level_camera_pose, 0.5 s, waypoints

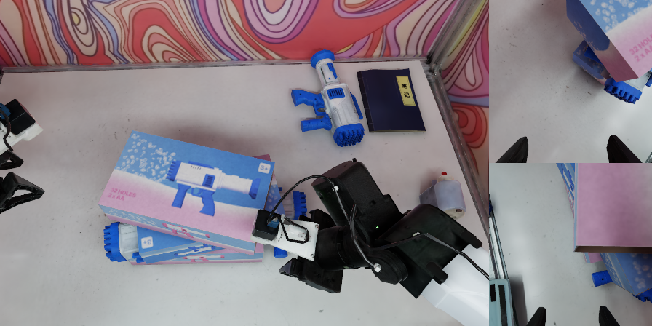R 79 613 176, -51 85 13, 23 -1 97, 41. L -326 543 275, 39 86 33, 66 -1 -75, 65. Camera 795, 1 87 49, 100 -2 0
R520653294449585513523499597041 L419636319539586533566499425065

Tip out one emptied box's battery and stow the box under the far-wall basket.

R519655295450586512524501597040
